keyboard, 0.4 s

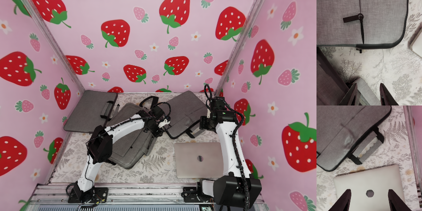R 260 664 391, 8 92 39, 98 0 -20, 59. L -8 816 429, 32 94 10, 54 -10 -84, 35. Camera 879, -2 78 63, 100 2 0

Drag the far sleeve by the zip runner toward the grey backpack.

L> f2 s6 k1
